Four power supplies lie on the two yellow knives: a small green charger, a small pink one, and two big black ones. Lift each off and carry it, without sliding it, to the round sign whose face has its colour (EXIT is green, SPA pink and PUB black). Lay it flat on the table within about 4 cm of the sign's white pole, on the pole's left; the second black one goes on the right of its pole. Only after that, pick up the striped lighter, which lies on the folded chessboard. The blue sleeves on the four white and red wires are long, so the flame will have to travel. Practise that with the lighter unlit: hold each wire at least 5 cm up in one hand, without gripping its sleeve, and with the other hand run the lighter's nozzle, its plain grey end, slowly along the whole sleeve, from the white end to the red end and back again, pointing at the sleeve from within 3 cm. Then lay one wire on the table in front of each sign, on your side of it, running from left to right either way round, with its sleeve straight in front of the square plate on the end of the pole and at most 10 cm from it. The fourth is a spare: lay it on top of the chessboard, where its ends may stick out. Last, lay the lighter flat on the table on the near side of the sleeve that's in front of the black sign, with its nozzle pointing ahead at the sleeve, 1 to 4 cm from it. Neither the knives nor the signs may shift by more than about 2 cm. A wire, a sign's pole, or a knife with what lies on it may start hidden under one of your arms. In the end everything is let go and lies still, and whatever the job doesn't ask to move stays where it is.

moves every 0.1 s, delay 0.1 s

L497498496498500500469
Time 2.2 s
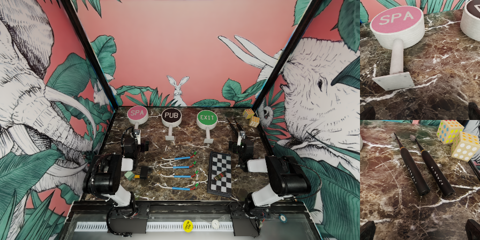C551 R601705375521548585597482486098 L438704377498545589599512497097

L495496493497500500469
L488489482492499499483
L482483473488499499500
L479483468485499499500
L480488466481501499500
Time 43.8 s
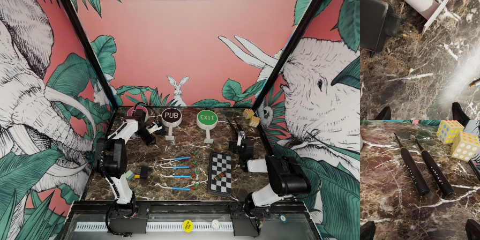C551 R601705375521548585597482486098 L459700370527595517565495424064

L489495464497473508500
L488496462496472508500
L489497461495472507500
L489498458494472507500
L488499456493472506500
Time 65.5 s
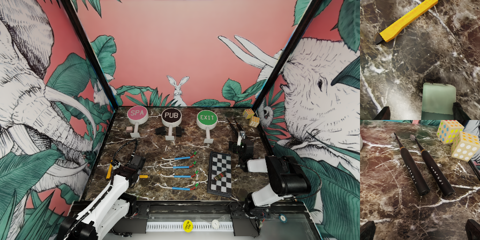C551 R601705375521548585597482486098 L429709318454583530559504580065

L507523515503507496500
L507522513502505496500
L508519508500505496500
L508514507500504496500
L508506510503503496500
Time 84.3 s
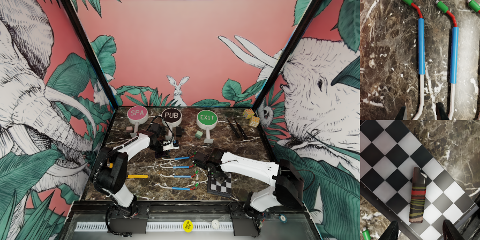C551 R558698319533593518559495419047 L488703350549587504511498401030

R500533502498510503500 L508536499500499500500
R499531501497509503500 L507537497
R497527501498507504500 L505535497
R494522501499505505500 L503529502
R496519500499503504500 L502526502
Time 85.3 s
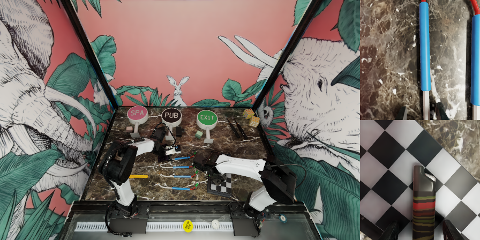C551 R558710320532593516552496415047 L491718351550586505510499401030

R501504496497502501495 L497510494498498502495
R501504497497502501495 L497510493498498502495
R501504496497502501494 L497510493497498502494
R502503495496501500494 L497508494498498502494
R502503495496501500494 L498504498499499501494
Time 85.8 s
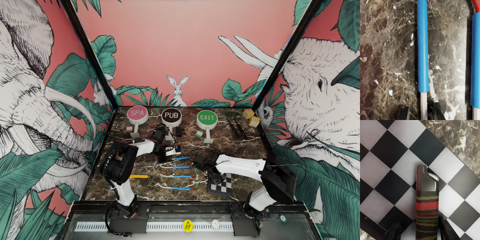C551 R557710321531594517552498414039 L490720350550587504512498401021

R503503494496501500494 L498502500500499501494
R503503493496501499494 L498502499500500501494
R504503492495501499494 L498502498499500501494
R504503491495500499494 L498501498499500501494
R504503491495500499494 L499501497499500501495
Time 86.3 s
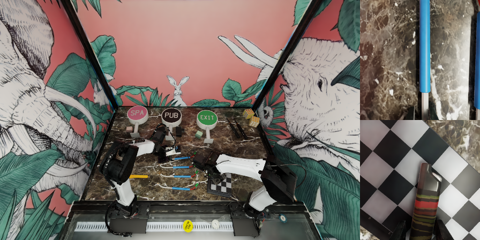C551 R557711321530594517551499414029 L490720350550587506512500401010

R505503492495500499494 L499501498499500500495
R505503492495500498494 L499501498499500500495
R505503492495500498494 L499501497499500500495
R505503492495500498494 L499501497499500500495
R505503492495500498494 L499501498499500500495
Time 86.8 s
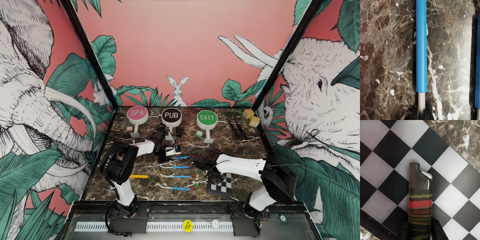C551 R557711321530594517551499414023 L490720350550587506512500401006

R505503492495500498495 L499501498499500500507
R505502492495500498507 L499501498
R505496492495499498500 L499496497
R505490492495499498500 L499490498
R503477493496496498500 L499474498498499500500
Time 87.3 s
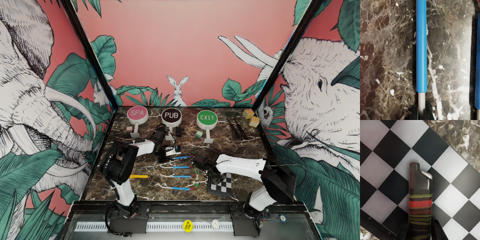C551 R557710320530594515551498414023 L490720350550587506512500401006

R499464497498493498500 L499458499
R488462506503486497500 L500445506496494499500
R481467510506481497500 L501436515495490497500
R478478512507476494500 L501438517491485495500
R478485515509474492500 L498443513487482494500
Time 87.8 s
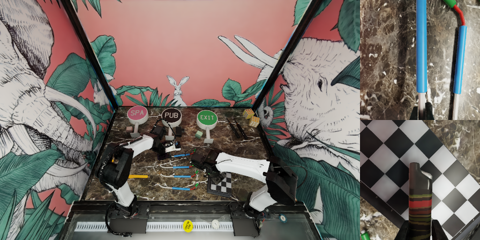C551 R554703319531594516559494420023 L490708350548588501518492402006

R476489519511473491500 L497447509484480493500
R473490522512472492500 L498446508483480491500
R469489524514472495500 L500450507485481490500
R465488526515472496500 L501456506486483490500
R463487526516471498500 L503469503490488492500
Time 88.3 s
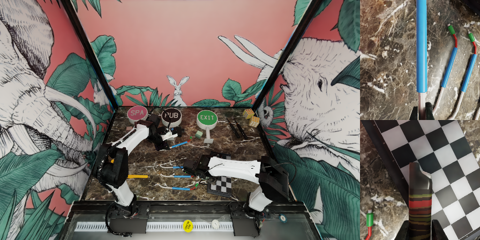C551 R546703321532589533582491444023 L487691354553585498542472413006

R461487527516471498500 L505476503494493493500
R461487527517471499500 L506483504497496494500
R460487527517471499500 L505485506500498495500
R460487526517471500500 L505486509502499495500
R461488525518472500500 L505485510503499495500
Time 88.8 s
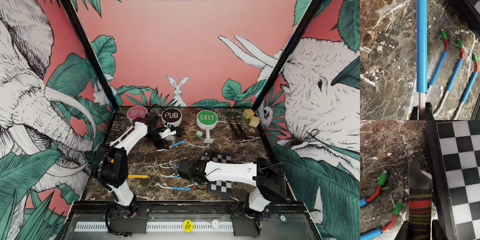C551 R534702326519584551596494473023 L486689353554584494546464419006

R462489523518472501500 L506485511504500495500
R460487523518472502500 L505487509504500496500
R457483523518472504500 L503493505502500497500
R455479523519472506500 L501498502
R453476523519472509500
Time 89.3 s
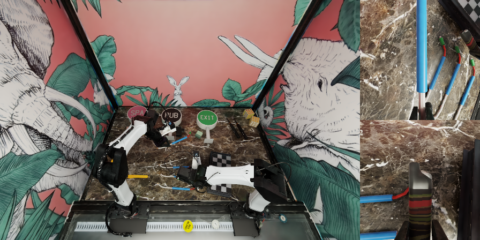C551 R527705329505579562600491502023 L488686355557582496545464418006

R452473522520472510500
R451470523519473512500
R450469523518473513500
R451468523516476514500
R454467524515480515500
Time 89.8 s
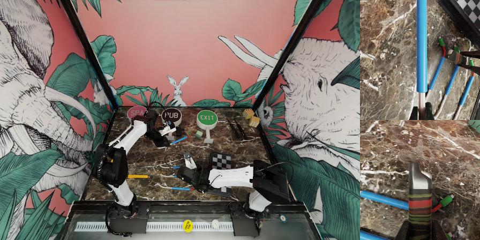C551 R515707334479571567593492537023 L488685355558581496545464418006

R460466521513485514500
R466469519511490512500
R473474518509493510500
R477477518507496509500
R477476518507497509500
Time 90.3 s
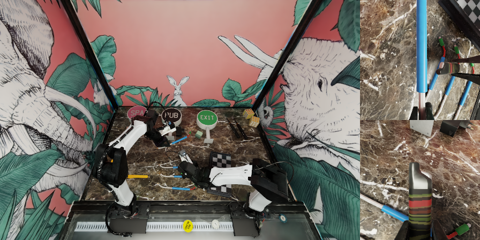C551 R509705338467567567588494548023 L488685355558581496545464418006

R476474518507498509500
R474470518507498510500
R475469519507499511500
R478470517507500511500
R480473515507500510500
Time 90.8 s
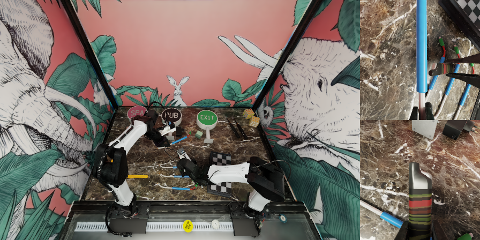C551 R507704340467567566587494549023 L488685355558581496545464418006

R480474513507500510500
R481473512507500510500
R480472512508500510500
R481471513508500510500
R483474512507500509500
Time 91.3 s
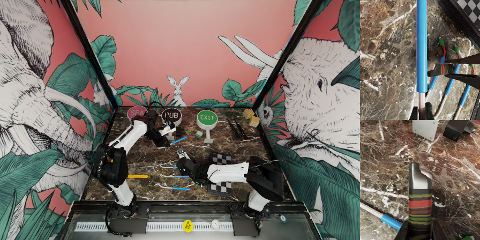C551 R506703341466566567587495550023 L488685355558581496545464418006

R488481509505500507500
R494489505504501504500
R498494503502501502500
R500497501
hold
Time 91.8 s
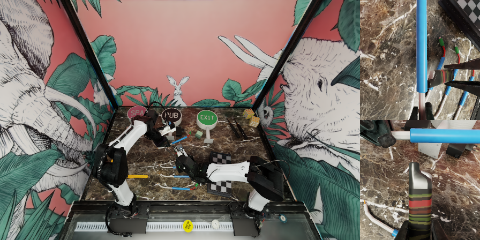C551 R502698343461560570587499550023 L488685355558581496545464418006

hold
hold
R499499498
R497497496
R498497497
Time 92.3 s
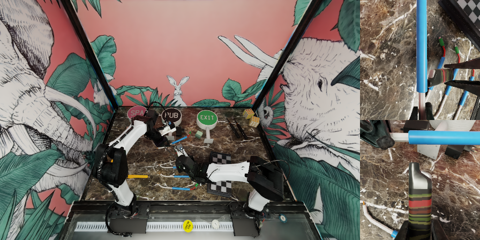C551 R502698344461559571587499549023 L488685355558581496545464418006

R500498497
R504501497
R508502498
R510502499
R513502500
R515502500
R515502500
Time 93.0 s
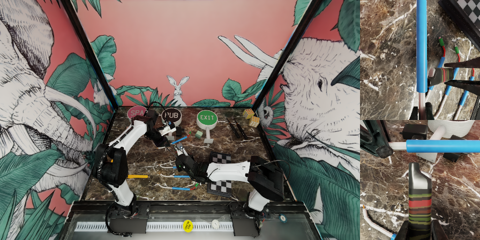C551 R502697345462559572588499548023 L488685355558581496545464418006

R514503499
R512503498498497500500
R512503498498497500500
R511502498499497501500
R511502498499497501500
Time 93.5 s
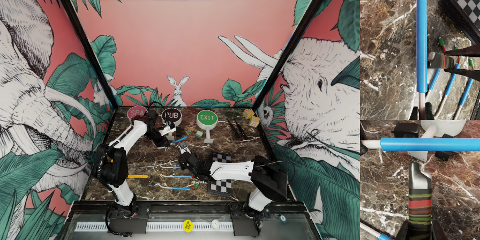C551 R507697347463559572588498547023 L488685355558581496545464418006

R511502498499497501500
R511502499498497501500
R510501499498497501500
R510501498498497501500
R510502497498497500500
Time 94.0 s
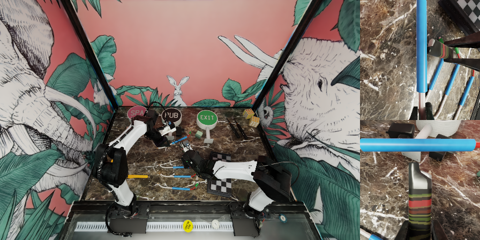C551 R511697349463559572588498547023 L488685355558581496545464418006

R511503497498497500500
R511503498499497500500
R511503498499497501500
R511503498499497501500
R510502498498497501500
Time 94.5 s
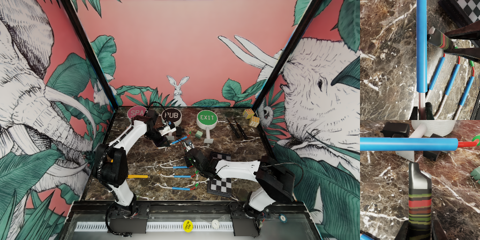C551 R514697351463559572588498547023 L488685355558581496545464418006

R510501498498497501500
R509501497498497501500
R510503497498497501500
R510504497498496501500
R511504497499497501500
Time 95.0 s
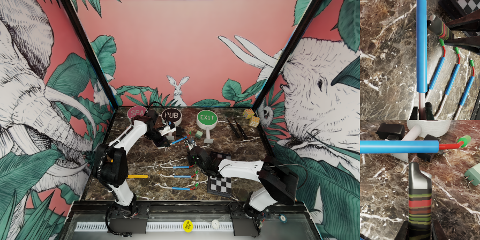C551 R518697353463559572588498547023 L488685355558582496545464418006

R510503497499497501500
R509502497499496501500
R509501498499496501500
R509502498499497501500
R507502496498497501500
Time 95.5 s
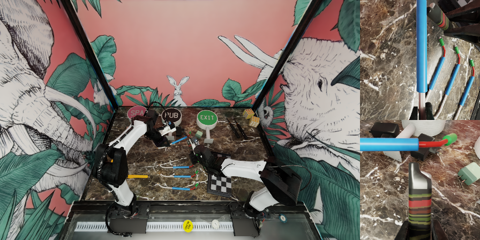C551 R522697355464559572588498547023 L488685355558582496545464418006

R505503495498496501500
R502503493498496501500
R500503491498497501500
R496504489498497501500
R494504489498497501500
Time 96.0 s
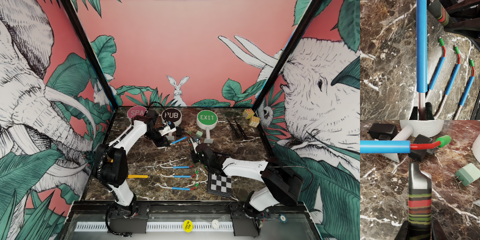C551 R523696356463559572588498547023 L488685355558582496545464418006

R493503488
R491503488
R491504489
R491503490
R491504491
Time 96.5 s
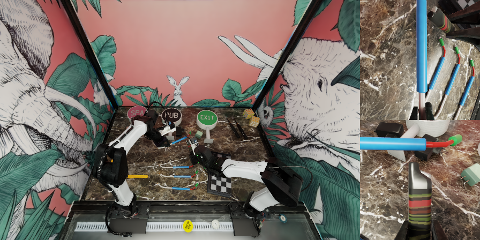C551 R520696353461559571587498549023 L488685355558582496545464418006

R490504492
R490505492
R490505492
R491505492
R492506492
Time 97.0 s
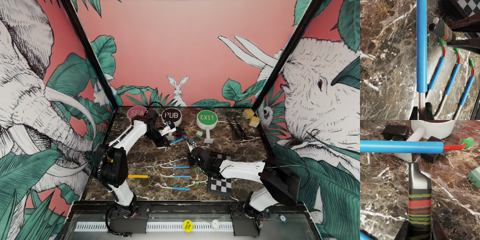C551 R516695351460558571587499550023 L488685355558582496545464418006

R492507492497501499500
R492508491497501499500
R492508491497501499500
R492507491497501499500
R492507492497501499500
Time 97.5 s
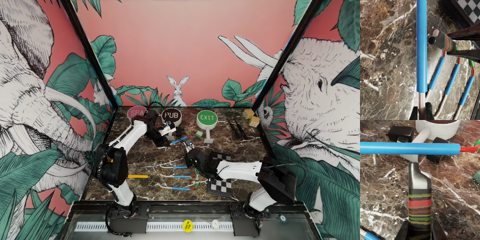C551 R513695350460558572587499549023 L488685355558582496545464418006

R492507492497500499500
R493507491497500499500
R493508491497501499500
R492507491497501499500
R492508491497501499500
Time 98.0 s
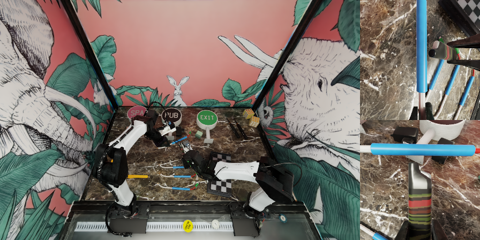C551 R509695348460557572587499549023 L488685355558582496545464418006

R493508491497501499500
R493508491497501498500
R493508491497500498500
R493507491497500498500
R493508492497501499500
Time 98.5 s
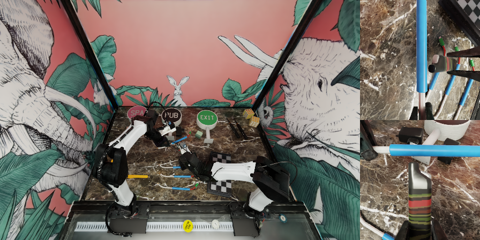C551 R506695346460557572587499550023 L488685355558582496545464418006

R493508491497501499500
R493509491497501498500
R494508491497501498500
R496508493497501498500
R497508493497501498500
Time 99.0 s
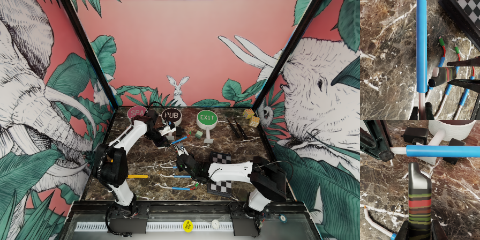C551 R502695344460557572587499549023 L488685355558582496545464418006

R497509493497500498500
R497509493497500498500
R498509493497500498500
R500508494497500498500
R501508495497501498500
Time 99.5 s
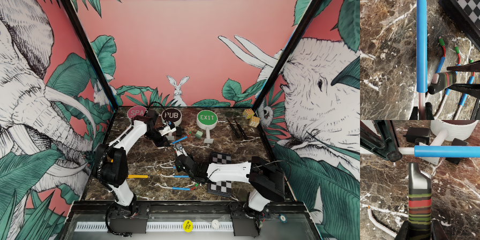C551 R501695344460558571587499549023 L488685355558582496545464418006

R501508495498501498500
R501508495
R501508495
R501505497
R501503499
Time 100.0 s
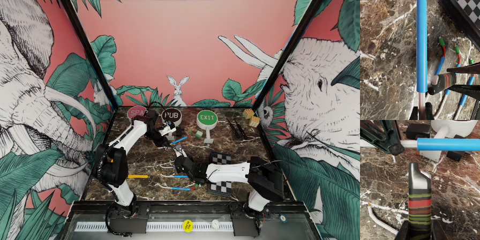C551 R501697342461559571587498549023 L488685355558582496545464418006

hold
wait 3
R502500496 L505501501501502501500
R504500492 L509502502502503501500
R512499483 L522506506504507502500
R522499475 L535509510507510503500
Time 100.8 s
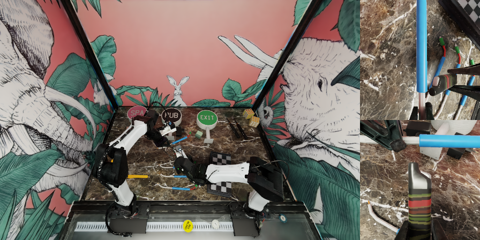C551 R500697341462559571587498549023 L488686355557582496545465418006

R528498472 L540509514509512503500
R535492480500503502500 L541508517511512502500
R541490488500504502500 L540506519512512502500
R546492493500505501500 L540507520512512502500
R549494494500505500500 L543508519512513502500
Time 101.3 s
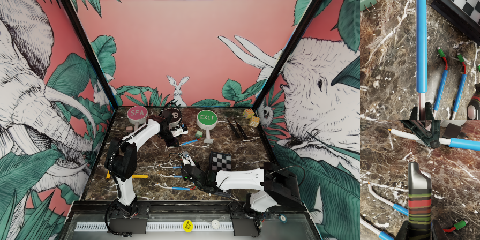C551 R511696333461559570587499549023 L503691358553585493531473409006

R549495495500505500500 L543508518512513501500
R551497496500506499500 L542508517512513501500
R548498496500505498500 L543509517513514500500
R544500496499505498500 L543510517513514500500
R541502496499504497500 L542510517512514500500
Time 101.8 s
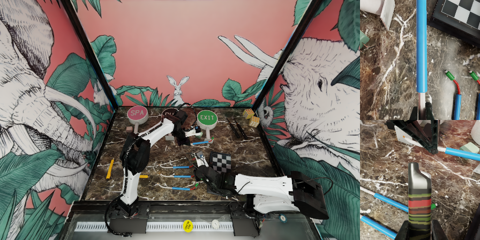C551 R528691331464558573590501544023 L522696364550587494513486402006

R531505497499503497500 L538518515511512500500
R521507497499502497500 L533526514510511500500
R513508498499501497500 L526528510508509500500
R511508498499501497500 L518533510507506499500
R510507499 L512535509506504498500
